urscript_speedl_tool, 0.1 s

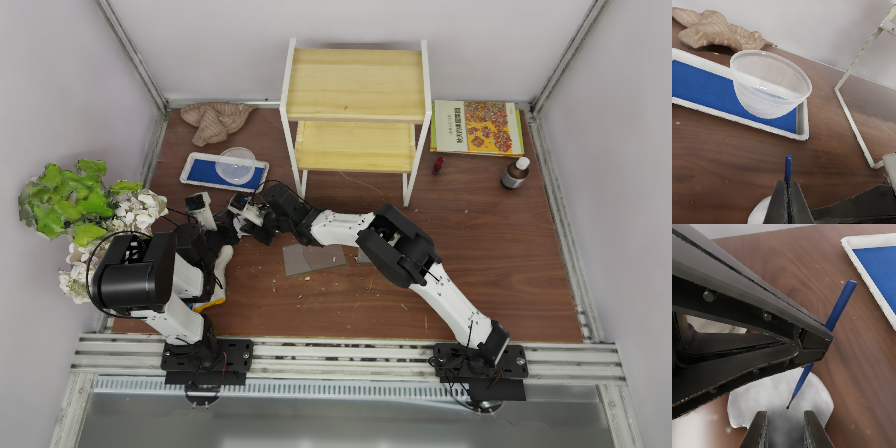R -253 929 478, -82 53 22, 26 1 96, 25. L -289 884 493, 21 30 93, 94 -33 -10, 2. Camera 949, -2 89 46, 100 2 0

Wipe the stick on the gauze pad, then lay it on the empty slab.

speedl(in_tool([0.003, 0.000, -0.002, 0.00, 0.00, 0.00]), a=5) # right
rq_move(191) # right
speedl(in_tool([0.007, -0.022, -0.004, 0.04, 0.02, -0.02]), a=5) # left
rq_move(255) # left
